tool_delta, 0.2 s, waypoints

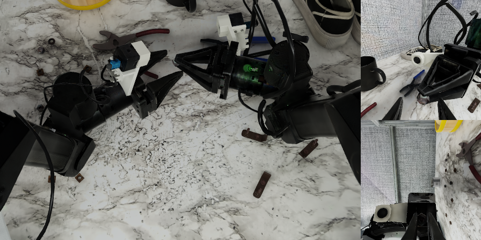R -5 726 379, -97 1 26, 1 100 -2, 12. L -33 729 373, 83 4 56, 56 -3 -83, 46. Camera 858, -1 94 35, 100 1 0

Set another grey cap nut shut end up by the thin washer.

R501495501501500499488 L506505501498503503499
